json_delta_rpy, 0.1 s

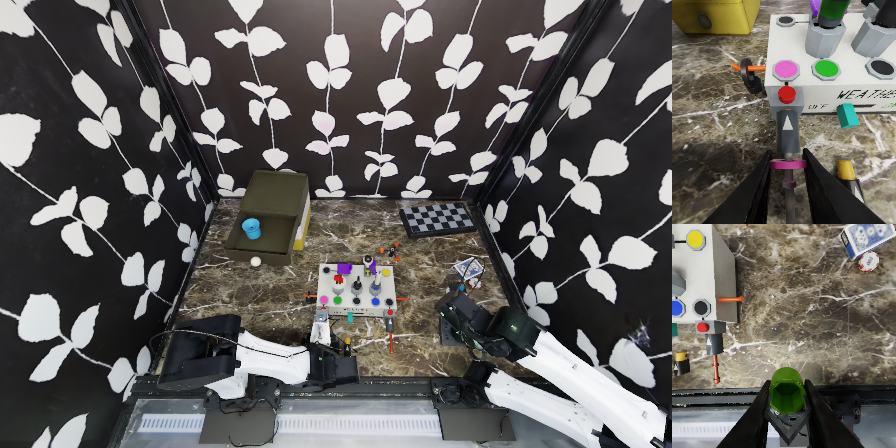R 129 -239 152, 39 -1 -92, -4 -100 -1, 33. L 147 98 52, 77 -2 -64, -4 -100 -1, 33. Camera -118 68 886, 63 -1 -77, 0 -100 1

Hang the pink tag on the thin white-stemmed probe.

{"right": {"grip": 0.24}, "left": {"position": {"x": 1.1, "y": 0.7, "z": 0.6}, "rotation": {"roll": 0.6, "pitch": -0.3, "yaw": 0.0}, "grip": 0.25}}
